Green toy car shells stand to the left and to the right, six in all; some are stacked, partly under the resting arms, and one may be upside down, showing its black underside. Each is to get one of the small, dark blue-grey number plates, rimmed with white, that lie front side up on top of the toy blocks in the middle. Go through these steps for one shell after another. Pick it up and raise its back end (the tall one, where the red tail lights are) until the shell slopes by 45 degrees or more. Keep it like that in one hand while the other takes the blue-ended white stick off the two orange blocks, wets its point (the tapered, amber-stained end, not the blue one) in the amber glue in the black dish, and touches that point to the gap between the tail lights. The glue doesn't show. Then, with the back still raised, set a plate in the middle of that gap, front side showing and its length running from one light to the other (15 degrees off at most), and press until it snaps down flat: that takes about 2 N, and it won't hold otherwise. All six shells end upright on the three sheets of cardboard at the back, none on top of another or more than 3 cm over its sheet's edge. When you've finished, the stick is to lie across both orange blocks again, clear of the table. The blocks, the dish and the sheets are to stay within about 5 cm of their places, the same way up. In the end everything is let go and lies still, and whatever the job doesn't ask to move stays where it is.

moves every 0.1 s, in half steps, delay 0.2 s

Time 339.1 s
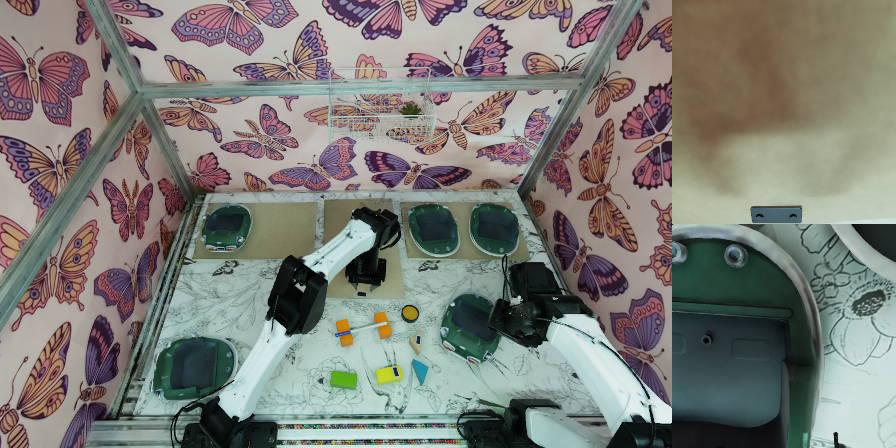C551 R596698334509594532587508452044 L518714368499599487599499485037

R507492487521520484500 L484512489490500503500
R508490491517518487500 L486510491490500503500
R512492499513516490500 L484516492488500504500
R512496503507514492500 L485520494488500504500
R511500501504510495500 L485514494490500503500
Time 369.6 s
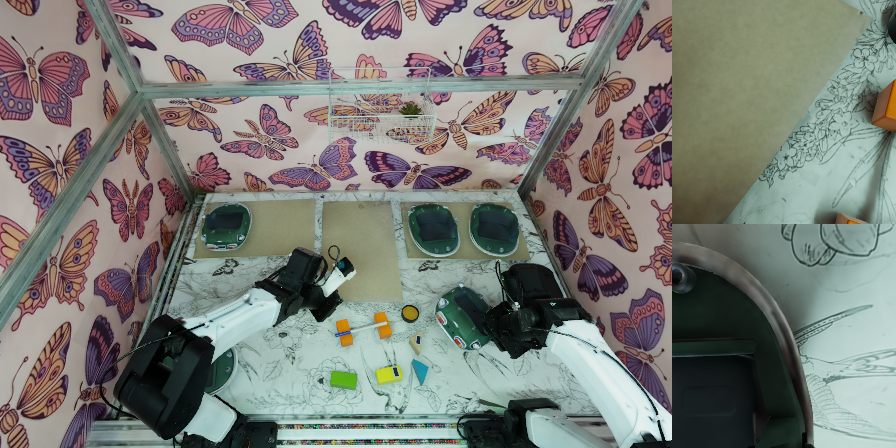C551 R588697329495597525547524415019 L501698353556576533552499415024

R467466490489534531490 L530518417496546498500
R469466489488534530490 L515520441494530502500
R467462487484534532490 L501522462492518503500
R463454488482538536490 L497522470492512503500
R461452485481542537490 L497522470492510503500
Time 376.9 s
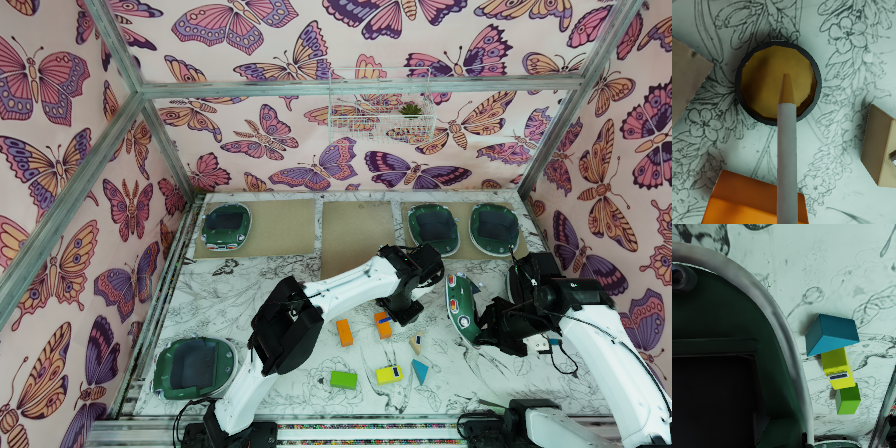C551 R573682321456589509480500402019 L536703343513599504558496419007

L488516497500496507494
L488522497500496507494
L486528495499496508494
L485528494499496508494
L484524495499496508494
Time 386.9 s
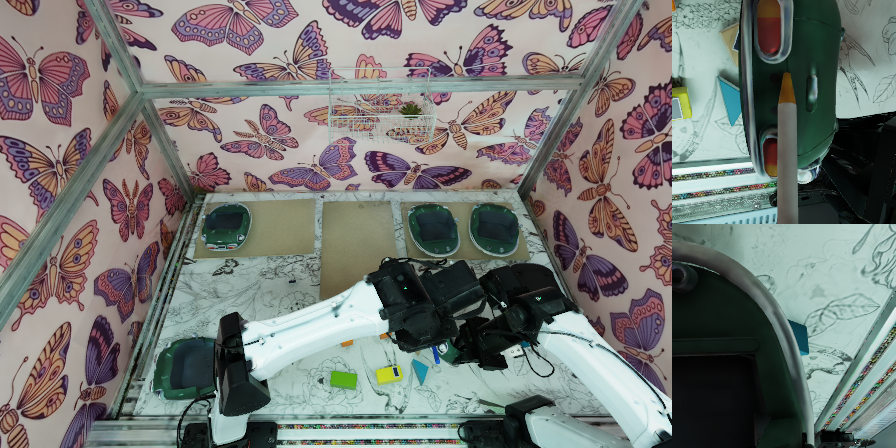C551 R562690314453588495509499400019 L544663315536592516592462513007

R514514499497506490490 L420450531538486494494
R514514499497506490490 L450472533530502497494
R514514499497506490490 L477498535524520502494
R512512499497504492490 L484526538520536510494
R508510497496504495490 L487528543517544509494
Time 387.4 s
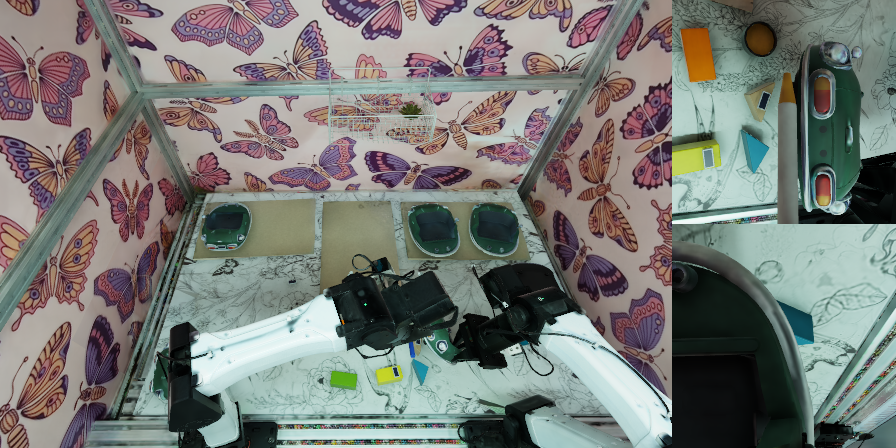C551 R561689314453588497509501400019 L534660319537586536590458509007

R505508496 L493520540516552505494
R502508496 L498520534517558502494
R500506497 L499522528518562501494
R499504498 L499518528519562498494
L498514527520564497494
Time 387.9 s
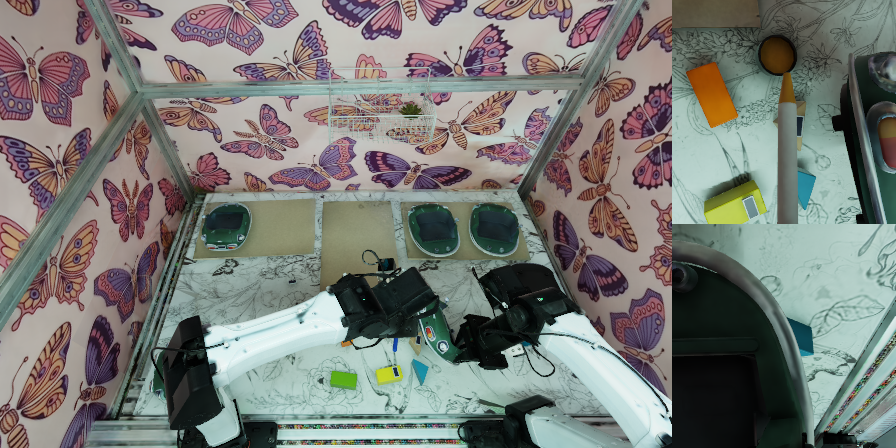C551 R563690314455589497508500400019 L531674327536587532593468484007

L498510527521564494494
L497508525522564493494
L494508525524564492494
L493508523527562489494
L491508522529562488494
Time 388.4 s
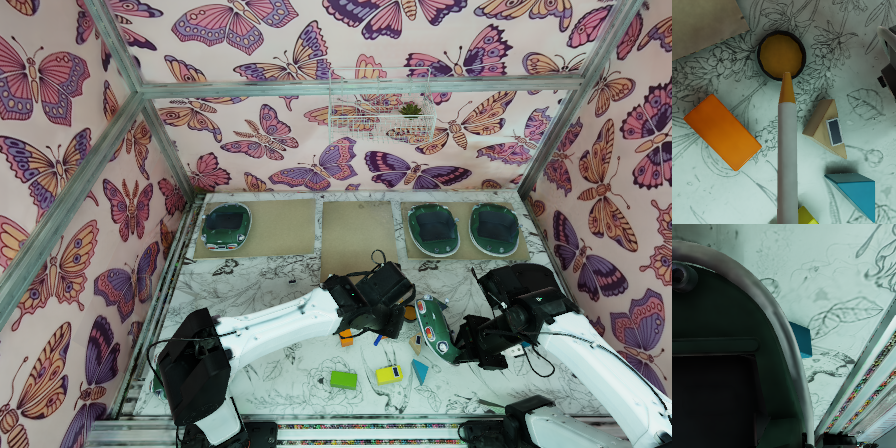C551 R563690314455589496507500400019 L529687333542588524583473451007

L490504520531562488494
L493498520533562484494
L492496519535562483494
L488496517535560483494
L488492514538560484494
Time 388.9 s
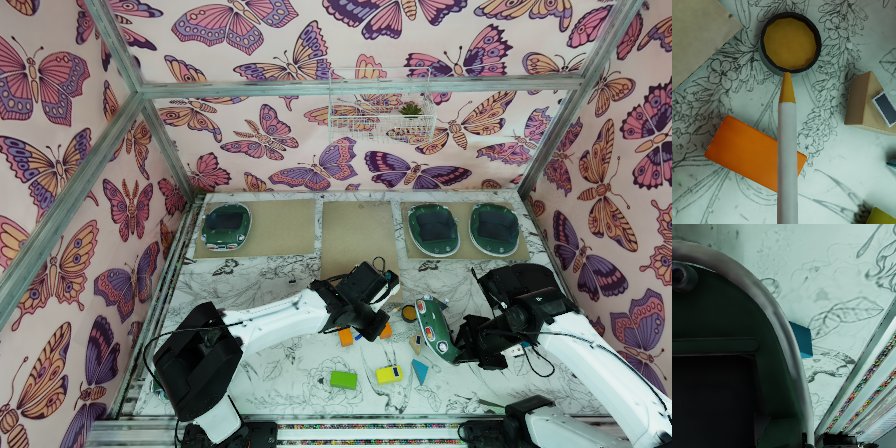C551 R563690314455589496507500400019 L523700338550585517560481422007

L488490514539560482494
L492490509537554482494
L494490509534546482494
L505480506527534482494
L509482506521524484494
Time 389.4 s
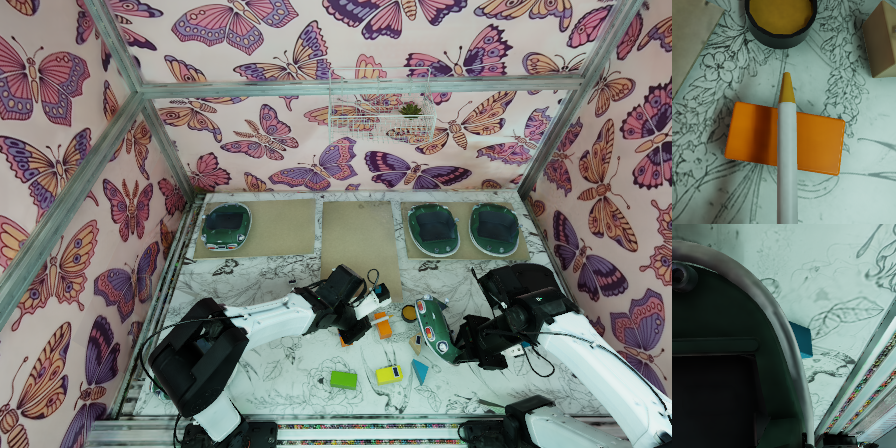C551 R563690314455589496507500400019 L518707339557581514536491407007

L512484506515516486494
L509494506510510490494
L506492505507508492494
L505494504505506494494
L504494502502504493494
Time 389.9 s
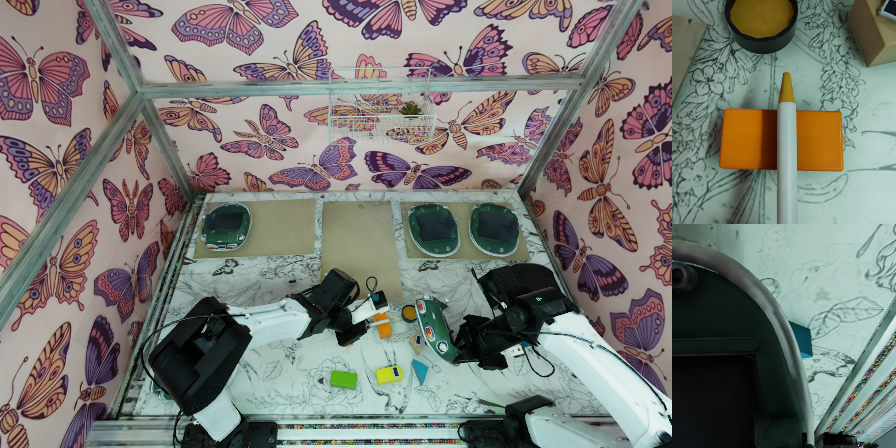C551 R563690314455589496507500400019 L518710340562577515526498403007

L504498502502504493494
L503502500501504494494
L504500502501504494494
L501496502
L497494500
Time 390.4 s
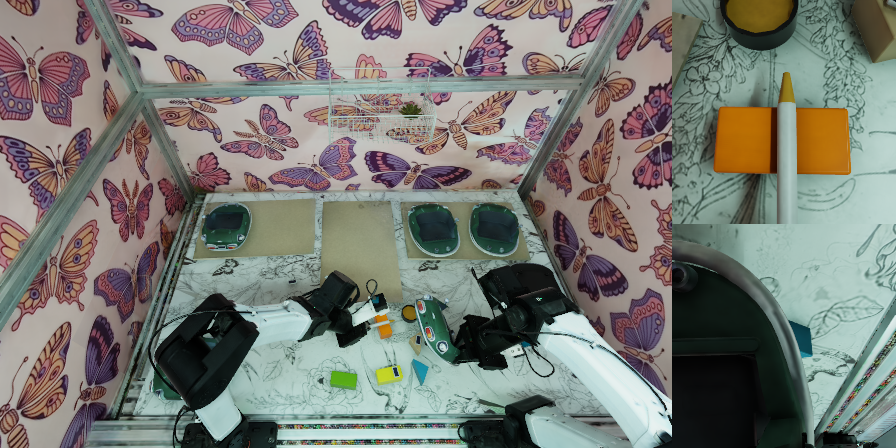C551 R562690314455589496507500400019 L519712340563576515525499403007

L496494498
L495494496
L495494496
L495494496
L495494496
L495494496
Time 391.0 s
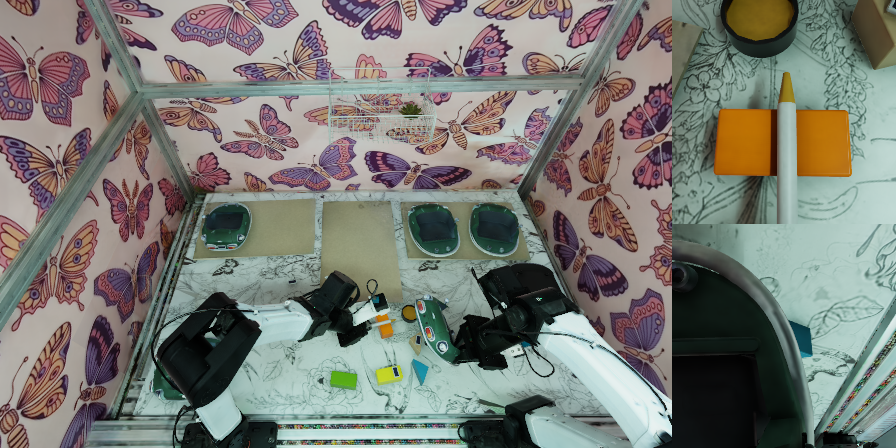C551 R562690314455589496507500400019 L519712340564576515524499403007

L496494498
L496496498
L496496498
L499494498
L499494498
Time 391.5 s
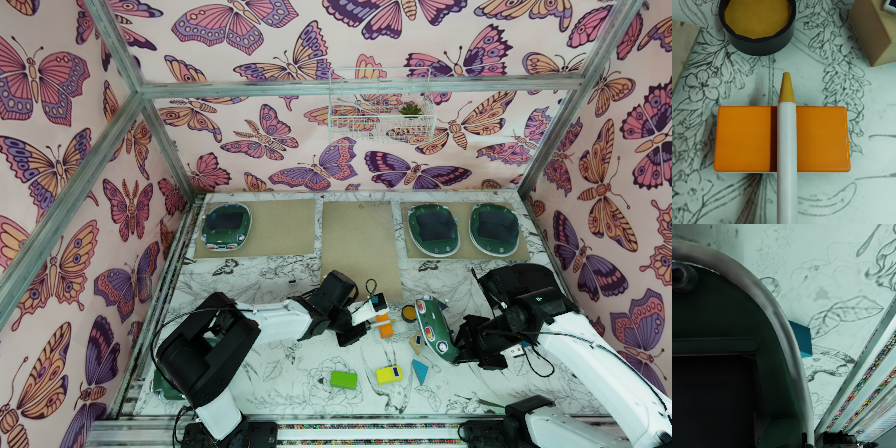C551 R562690314455589496507499400019 L519712340564575514523498403007

L503494500
L504496502
L504496502
L502496503
L504496502503500498518
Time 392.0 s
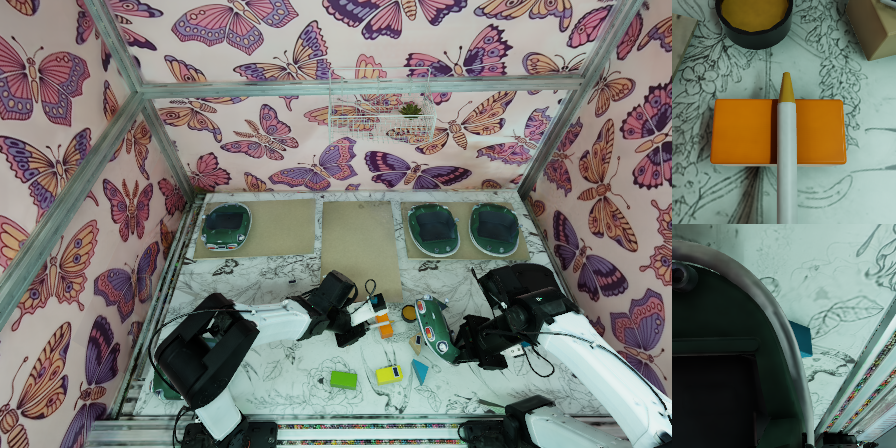C551 R562690314455589496507499400019 L518712340564576513523497403007

L502496503503500498518
L502496503502500499515
L506494505
L506494505
L506494505
L505470506
L505448506
L497432510501500502500
